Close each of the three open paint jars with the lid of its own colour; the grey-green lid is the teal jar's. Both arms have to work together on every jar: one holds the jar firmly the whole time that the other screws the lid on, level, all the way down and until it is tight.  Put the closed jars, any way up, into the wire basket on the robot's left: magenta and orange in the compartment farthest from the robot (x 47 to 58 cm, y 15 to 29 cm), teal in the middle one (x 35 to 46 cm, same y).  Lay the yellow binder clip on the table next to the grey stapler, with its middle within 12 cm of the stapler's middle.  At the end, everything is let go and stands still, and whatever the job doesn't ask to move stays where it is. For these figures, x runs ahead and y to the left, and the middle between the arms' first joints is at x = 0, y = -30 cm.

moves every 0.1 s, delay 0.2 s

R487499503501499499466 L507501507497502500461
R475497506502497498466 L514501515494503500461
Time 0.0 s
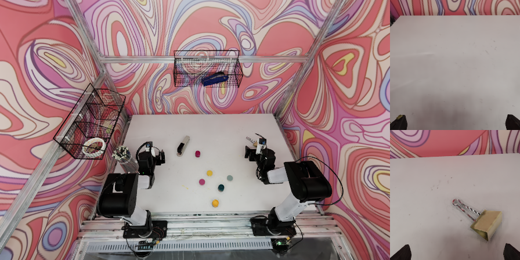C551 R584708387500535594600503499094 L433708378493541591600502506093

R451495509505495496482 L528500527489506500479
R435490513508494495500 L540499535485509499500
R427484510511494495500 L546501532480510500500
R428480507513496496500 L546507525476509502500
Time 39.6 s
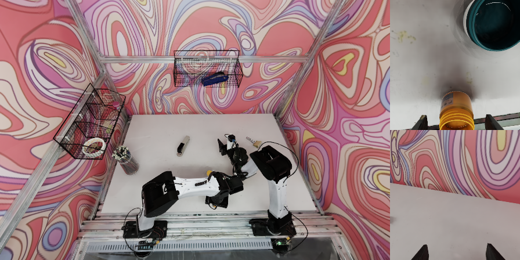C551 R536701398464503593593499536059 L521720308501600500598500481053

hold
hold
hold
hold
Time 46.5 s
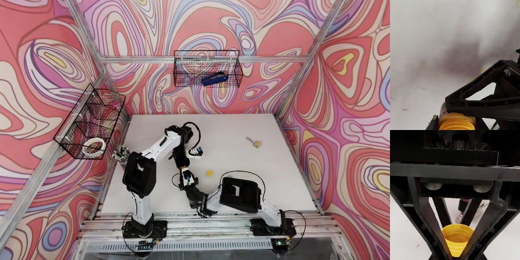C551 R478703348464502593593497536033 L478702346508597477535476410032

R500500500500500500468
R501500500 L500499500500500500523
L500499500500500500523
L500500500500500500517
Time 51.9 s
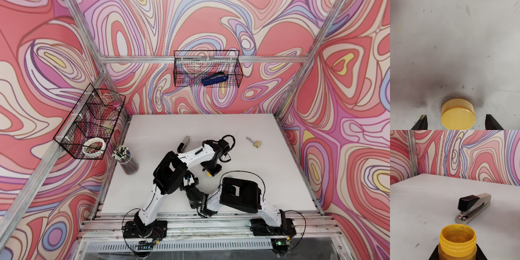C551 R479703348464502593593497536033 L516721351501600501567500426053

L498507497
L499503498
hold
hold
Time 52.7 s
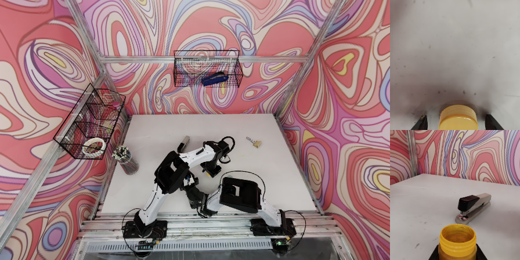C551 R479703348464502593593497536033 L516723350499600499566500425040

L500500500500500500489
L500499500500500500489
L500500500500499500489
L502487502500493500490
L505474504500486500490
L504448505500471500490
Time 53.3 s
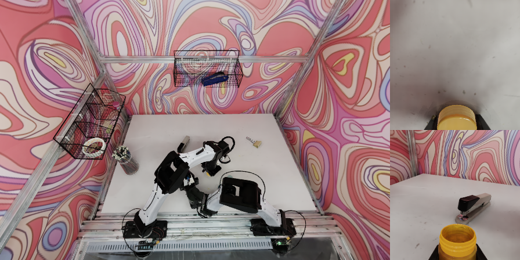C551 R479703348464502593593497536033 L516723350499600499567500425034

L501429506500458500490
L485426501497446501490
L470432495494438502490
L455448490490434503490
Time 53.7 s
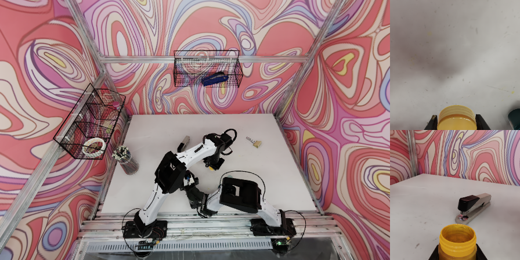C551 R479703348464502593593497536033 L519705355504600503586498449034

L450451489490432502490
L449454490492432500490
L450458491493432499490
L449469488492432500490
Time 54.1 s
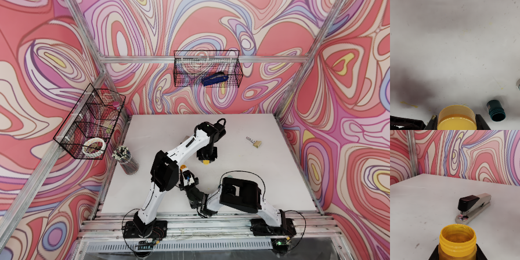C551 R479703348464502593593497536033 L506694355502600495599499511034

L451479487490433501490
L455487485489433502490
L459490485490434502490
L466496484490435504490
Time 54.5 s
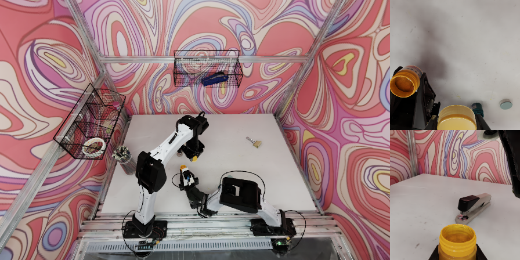C551 R479703348464502593593497536033 L489688354506599489572504570034

L472501485490437505490
L484505490493449505490
L492508493494461504490
L499502496498475502490
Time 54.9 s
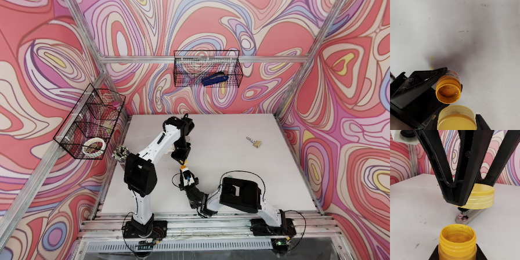C551 R479703348464502593593497536033 L478691350509598481520517597034

L501496497500485501490
L500492498501491500490
L500491497501495500490
L499491497501497500490
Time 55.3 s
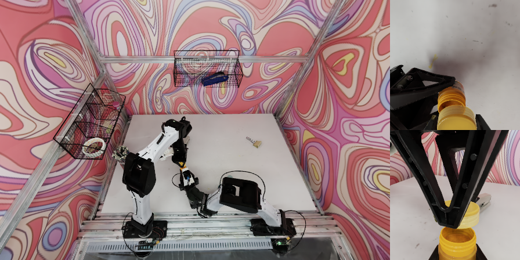C551 R479703348464502593593497536032 L478694349509598480501520598034

L499491497
L499491497
L499492497
L499495497
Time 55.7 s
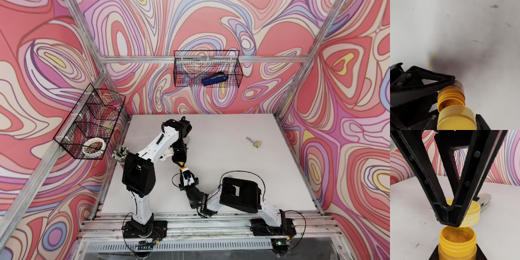C551 R479703348464502593593497536032 L478693349510598481499519598034

L500498498
hold
hold
hold
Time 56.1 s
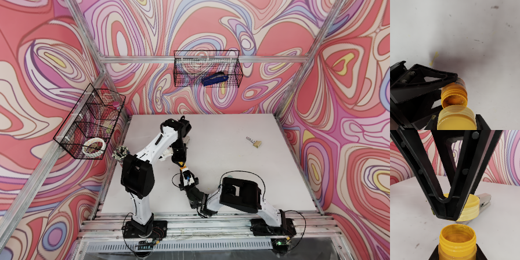C551 R479703348464502593593497536032 L478691349510598481498519598034

hold
hold
hold
L501504499
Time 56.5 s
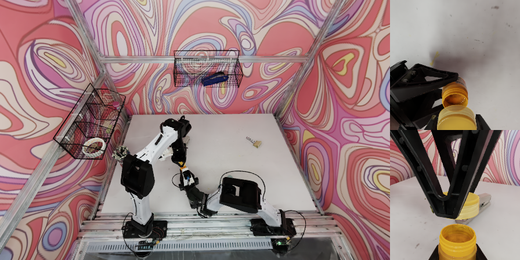C551 R479703348464502593593497536032 L478691349510598481498519598034

L501506499498500501490
L501510498497500501490
L502513497496500502490
L501514496496500502490
L501514496495500502490
L501514496495500502490
L501513496496500502490
L501512496496500502490
L501511497497500501490
L500511497497500501490
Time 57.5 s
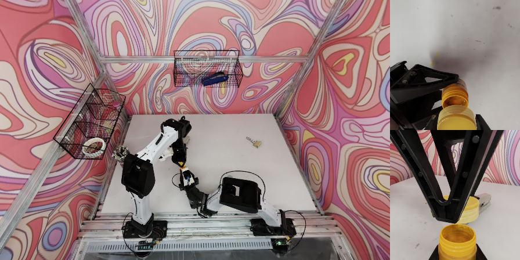C551 R479703348464502593593497536032 L478692349510598480498520598034

L501510498497500501490
L501507500
L502503501
hold
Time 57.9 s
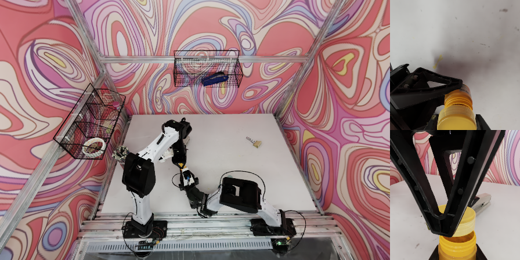C551 R479703348464502593593497536032 L478695348508597477497523597034

hold
hold
hold
hold
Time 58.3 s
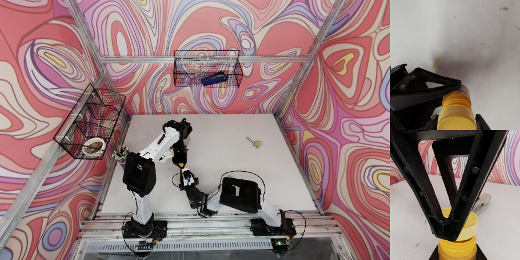C551 R479703348464502593593497536032 L478695348509597477497523597034

L500503499
L501507498500501500490
L502508498
L502507499501502500490
L501504499503523495490
L501503500505544490490
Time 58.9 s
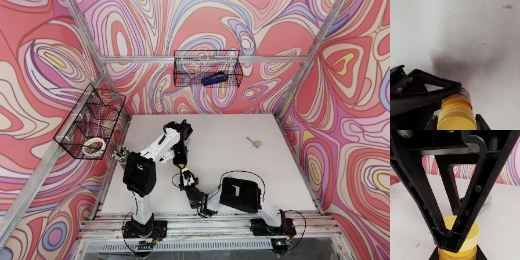C551 R479703347463502593593497537032 L478697347509597476498524597034

R499497500 L500503500507562486490
R499497500 L500502500508571484490
R499497500 L501503500508576483490
R499495500 L501502500508579482490
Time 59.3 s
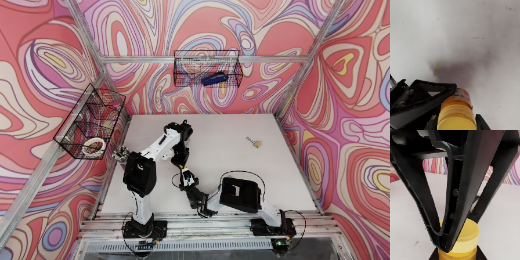C551 R479704347463503593593495537032 L479698347509597477542517589034

R498496500 L501501500508574483490
R498497500 L501500501507569484490
R499498500 L501500501507560486490
R498498500 L501500501506554488490
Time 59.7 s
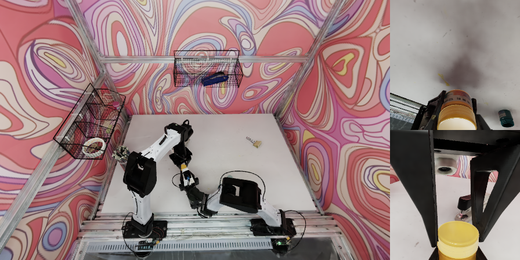C551 R479704347463502593593496537032 L479699347509597477590502543034

R498498500 L501500501506550489490
R498498500 L501500501505548489490
R498498500 L501500501505547489490
R498498500 L501500501505547489490
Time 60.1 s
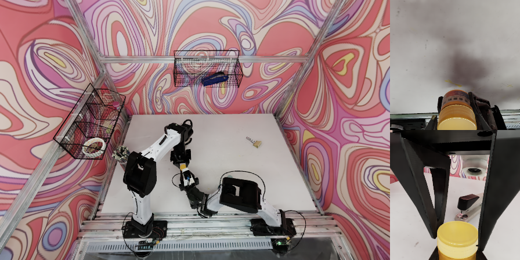C551 R479704347464502593593496536032 L479699347509597477599490497034

R498498500 L501500501505546490490
R499498500 L501500500505546490490
R499498500 L501500500505546490490
R499498500 L502500500505547489490
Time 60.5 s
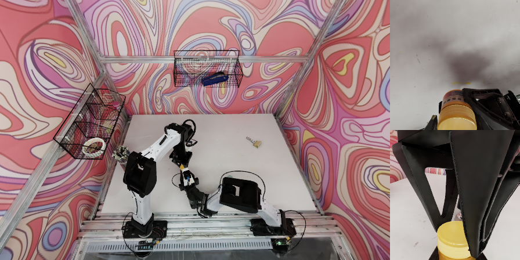C551 R479704348464503593593496536032 L479699347509597477589482458034

R499498500 L502500500505547489490
R499498500 L501500500505548489490
R498498499 L500500500500500500490
R497498499 L500500500500500500490
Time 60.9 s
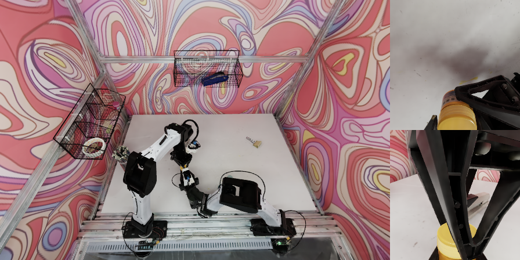C551 R480704348465503594594495535032 L479699347510597477566476429034

R496498499500498502490
R498498499
R498498499
R498498499500499501528
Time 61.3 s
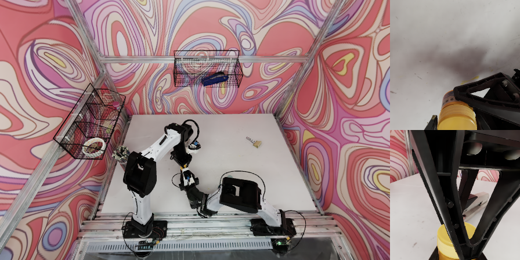C551 R479704348465503594594496535032 L479699347510597477566477429034

R498498499500499501528
R498499499500499501525
R505509500499501496500
R508515500498502493500
R508516500498502492500
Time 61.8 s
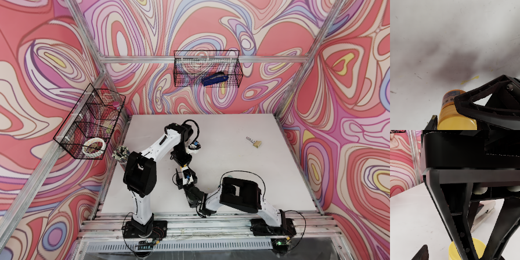C551 R477699348462498593593503538059 L479699347510597477566477429034

R508515500498502493500 L500487504502501499490
R506512501499502494500 L499474508503501498490
R504507501499502496500 L490460529512498497490
R502504501 L480452548521495496490
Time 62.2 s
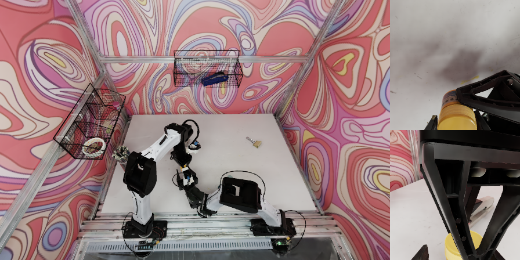C551 R478702347462501593593499538059 L479697348510597478566477429034

R504498490 L465455561527490499490
R506492480 L455457567531487501490
R512492464 L451454569535486503490
R514492448 L450448570538485504490
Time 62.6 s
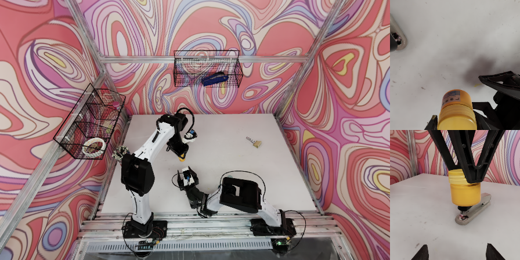C551 R480704347465503593593496536059 L473687362514599497572488432034

R513498453501500503500 L446440569539484505490
R513501467501501505500 L443435567540483506490
R509498487501503506500 L438431561539482507490
R507497497501503505500 L435428555539482508490
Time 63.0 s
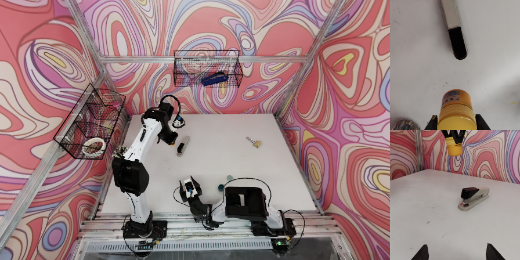C551 R483703330461503592592493539059 L458676379509596526582508443034

R503497500500502504500 L433422547539481509490
R502499501500501503500 L431417542539480510490
L432413534538480510490
L432411528537480510490
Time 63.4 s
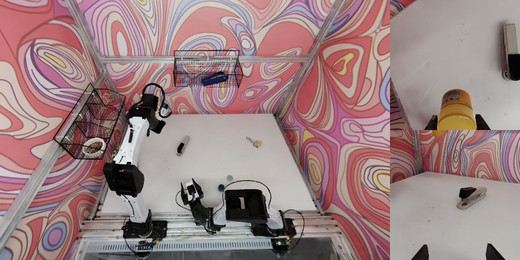C551 R484702330463502593593496537059 L439663392495586551589527464034

L444421520532483509490
L456431513527486508490
R500502500 L472445508521491507490
R500503500 L481455505517494505490
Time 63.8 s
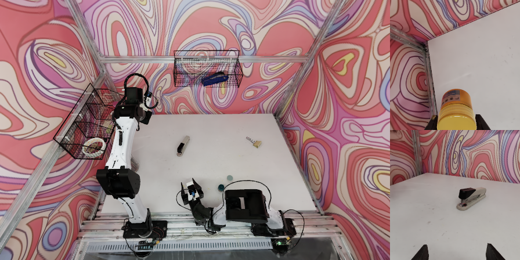C551 R484702330464501593593498537059 L423649398480572567591539485034

R500503500 L486460504515495504490
R500504500 L487461503514496504490
R500504500 L487462502513496504490
R500503500 L487463501513496504490
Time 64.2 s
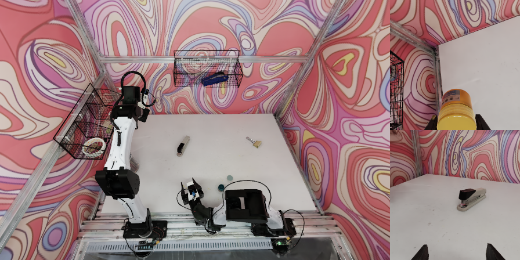C551 R484701330464501593593499537059 L422647399478569569591541488034

R500503500 L489466501512497503490
R500503500 L493474501509498502490
R500502500 L497486502505499501490
L499499503
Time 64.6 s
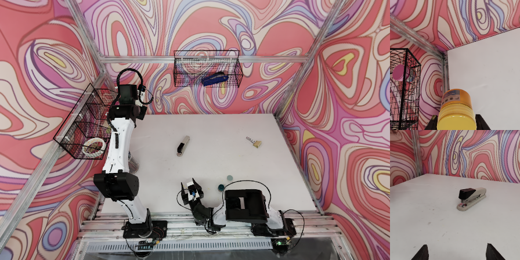C551 R485702330464501593593498537059 L419638398474561575590544496034

L500507502
L501509501
L501509501
L501508501
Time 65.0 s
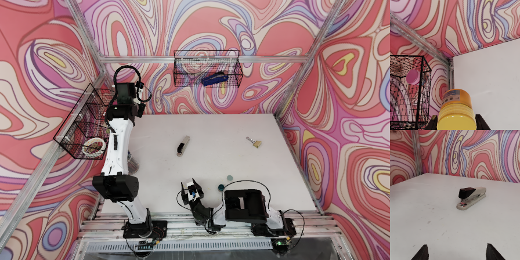C551 R485702330464501593593498537059 L419636399473558576589545497034

L500508501
L501508501
L501508501
L501508501
L500506501
L500504501
L500504501
L501502500
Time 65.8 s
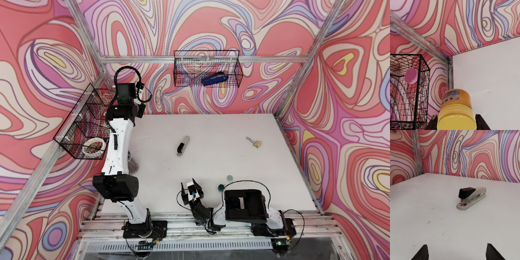C551 R485702330464501593593498537059 L419637399473559576589545497034

L501501500
hold
hold
hold
hold
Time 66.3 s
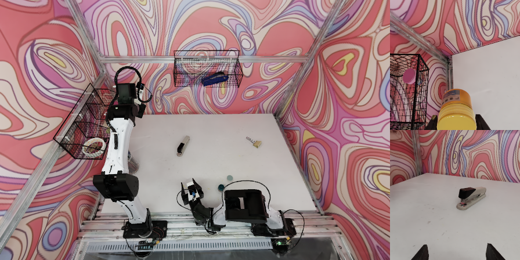C551 R485702330464501593593498537059 L419638399473560575589545497034

hold
hold
L493493502
L486488505501500501490
L474480507503500502490
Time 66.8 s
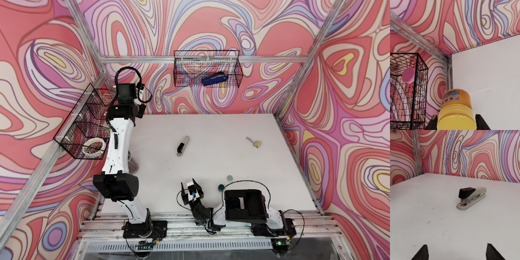C551 R485702330464501593593498537059 L418638399473561575589545496034

L467475507503501503490
L463475506503501504490
L462477506502502504490
L464492507499502503490
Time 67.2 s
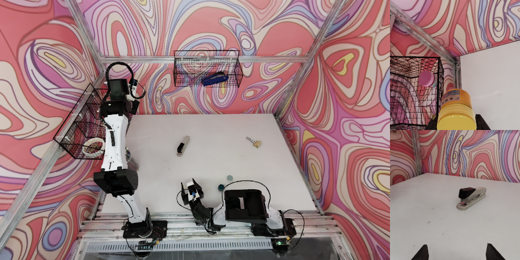C551 R485702330464501593593498537059 L407631402469557576588547500034

L465503509496502503490
L473520512493501501490
L480531515492500499490
L489533513492500498490
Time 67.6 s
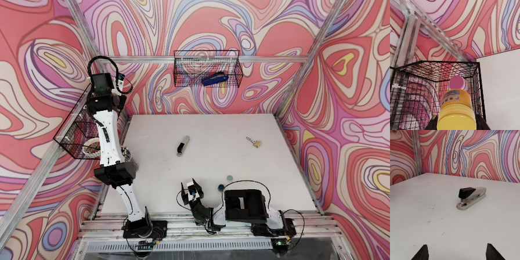C551 R485702330464501593593498537059 L394629405466556575586550502034

L493527511494500498490
L495514507497500499490
L496505504
L497500501
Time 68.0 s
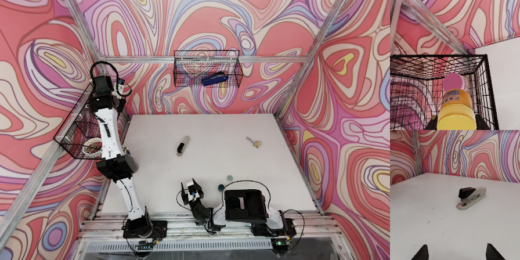C551 R485702330464501593593498537059 L391641410467564569587548497034

L497500501
L497500501500499500514
L497500500500499500508
L497500500500499500505
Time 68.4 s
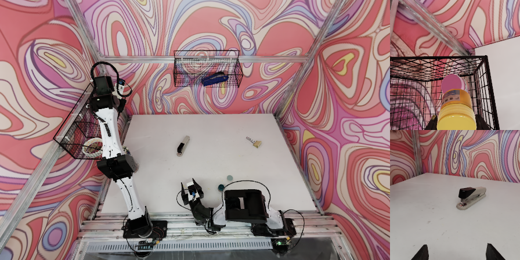C551 R485702330464501593593498537059 L391641410467564570587549497036

L499502500
L499503500
L499502500
hold
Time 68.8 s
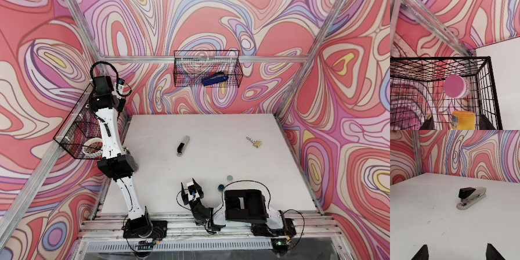C551 R485702330464501593593498537059 L390641410466563570587549498042

L504489494502501500500
L508477488505502501500
L526463479508504500500
L543450470511505500500
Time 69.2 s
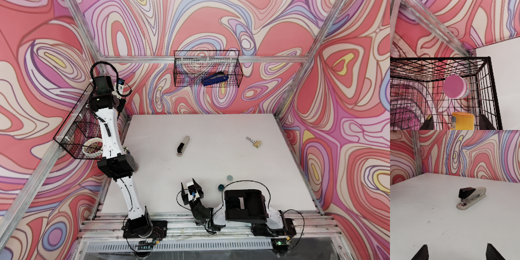C551 R485702330464501593593498537059 L390641410467563570587549497042

L561463472510505498500
L574480481508505497500
L578506493503506495500
L574521503500506494500
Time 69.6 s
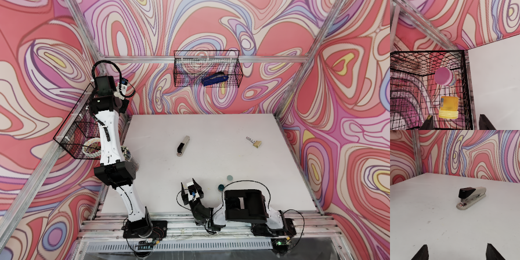C551 R485702330464501593593498537059 L406635401473563573588547493042

L571529504497507494513
L572526500496508494513
L574520494496509494507
L575518491496510494500
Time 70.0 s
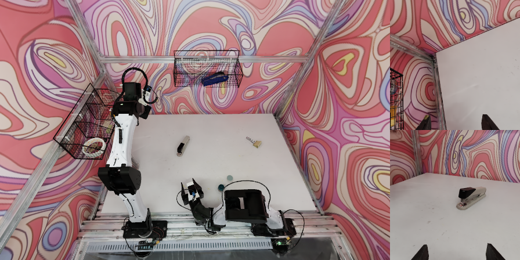C551 R485702330464501593593498537059 L431648402485571569589539478054

L575524485493511494500
L575529481490511495500
L575533476488512496500
L575538472486512497500
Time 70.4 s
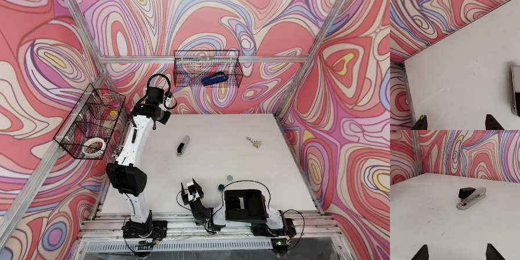C551 R485702330464501593593498537059 L456655399498576565587533464054

L573542465484513498500
L572542460483513498500
L569541454483513499500
L567539450483513500500
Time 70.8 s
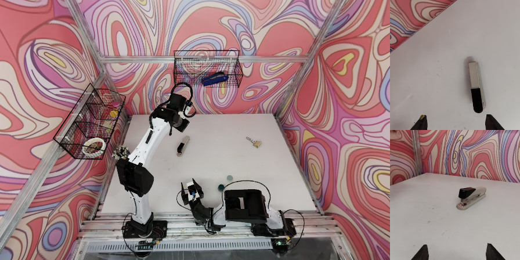C551 R485702330464501593593498537059 L480666391509584554581526447054

L563539444483513502500
L560539441482513503500
L554540436482512504500
L550540433482512505500
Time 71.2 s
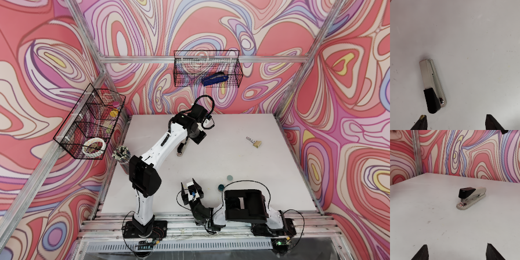C551 R485702330464501593593498537059 L502676377515591539571517432054

L544539428483512507500
L541538425483512508500
L535539422483512509500
L530540421483511511500
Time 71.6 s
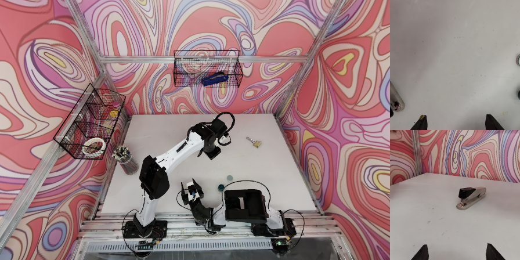C551 R485702330464501593593498537059 L519687357515596522559509420054

L521544424485510512500
L516547429486509512500
L507543452490505510500
L503537475493502507500
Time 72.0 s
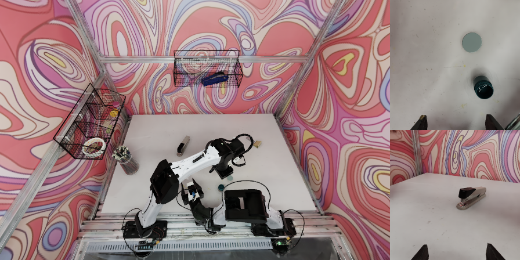C551 R485702330464501593593498537059 L529700334507600507547502412054

L500523490497499503500
L498512496
L498505496
L498501497
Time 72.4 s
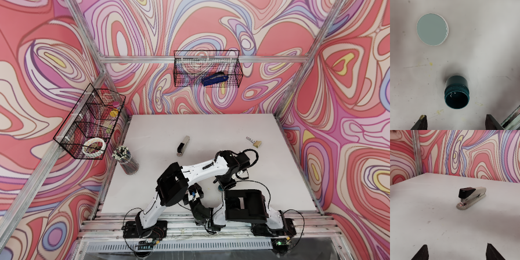C551 R485702330464501593593498537059 L531709328502600502545501411054

L498500496
L497500496
L497500496
L497500496
